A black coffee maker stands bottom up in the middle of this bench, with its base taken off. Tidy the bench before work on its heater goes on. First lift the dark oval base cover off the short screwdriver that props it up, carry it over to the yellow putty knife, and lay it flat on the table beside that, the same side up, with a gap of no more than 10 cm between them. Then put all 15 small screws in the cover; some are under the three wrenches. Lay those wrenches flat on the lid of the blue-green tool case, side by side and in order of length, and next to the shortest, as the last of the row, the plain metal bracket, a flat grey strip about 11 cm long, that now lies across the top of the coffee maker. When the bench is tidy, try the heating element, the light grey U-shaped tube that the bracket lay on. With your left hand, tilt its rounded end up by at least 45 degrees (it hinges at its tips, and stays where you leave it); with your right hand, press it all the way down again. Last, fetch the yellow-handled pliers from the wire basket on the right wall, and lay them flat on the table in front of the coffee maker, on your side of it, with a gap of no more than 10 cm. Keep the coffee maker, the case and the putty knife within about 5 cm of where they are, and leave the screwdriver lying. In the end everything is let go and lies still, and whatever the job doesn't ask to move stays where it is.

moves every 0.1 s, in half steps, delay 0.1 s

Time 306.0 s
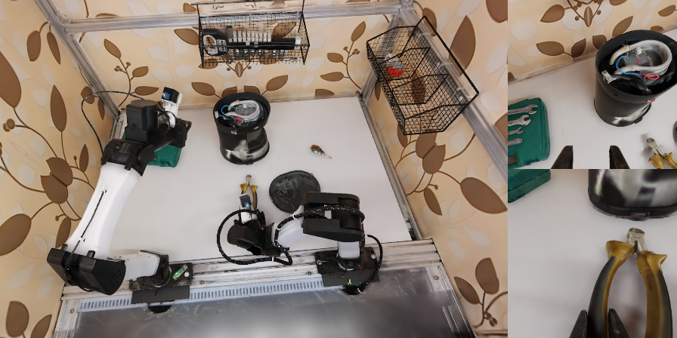C560 R485730352470540587595503532016 L447656386529554579594501465027

R497524506
R497528506
R499532506
R500524504
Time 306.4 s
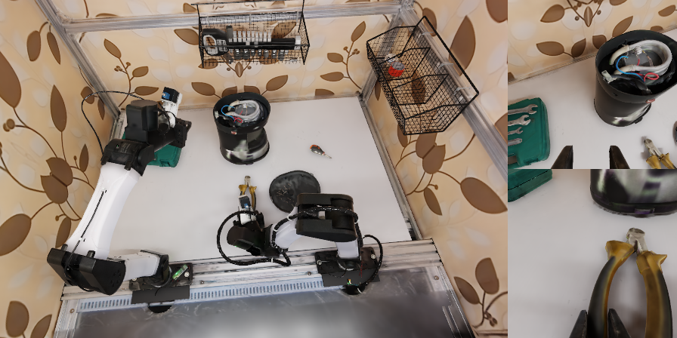C560 R484732352469540587595504532016 L447656386529554579594501465027

R500524504
R499524506
R499526506
R502524504
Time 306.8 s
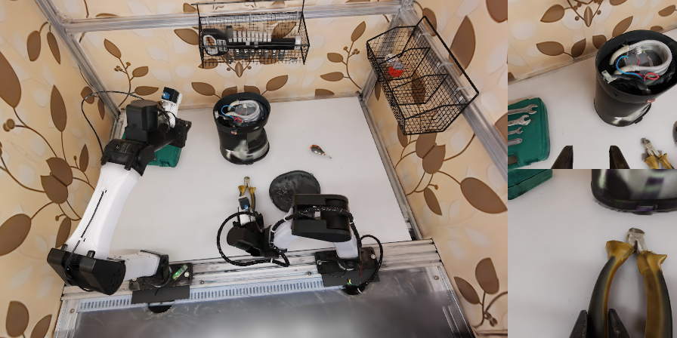C560 R483733352469538587595505532016 L447656386529554579594501465027

R504522504
R506522505
R504522502
R506522503
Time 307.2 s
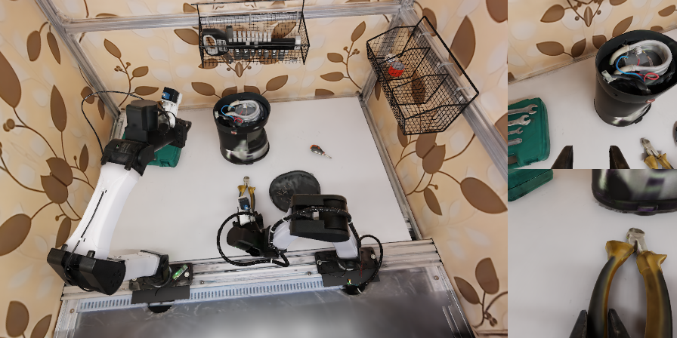C560 R483733353469538587595505532016 L447656386529554579594501465027

R506520503
R506520503496500496490
R506518501496500496490
R504518498496500496490
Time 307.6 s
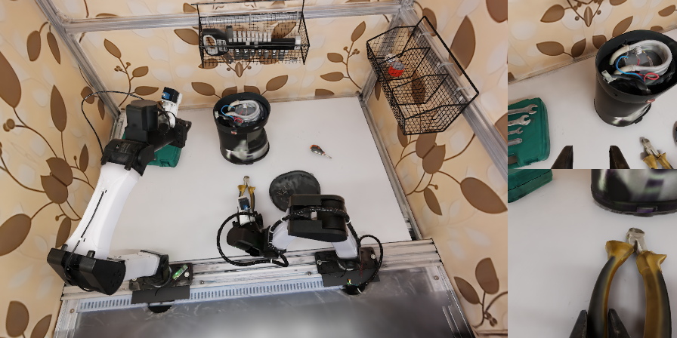C560 R483734353469537588595505531016 L447656386529554579594501465027

R504518498494498495490
R504516498494498495490
R504514498494498495490
R504512498496498496490
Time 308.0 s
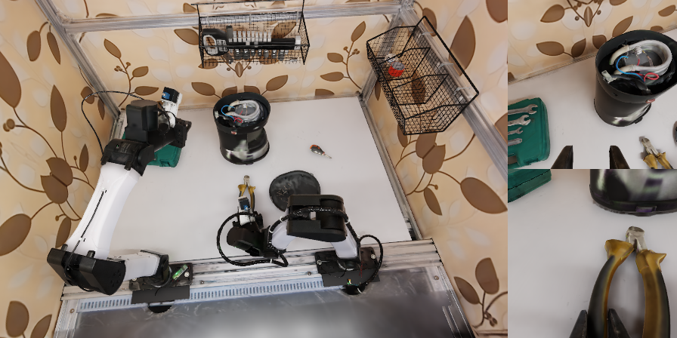C560 R483734353470537588595504531015 L447656386529554579594501465027

R502512496
R502510496
R502508496
R500504498
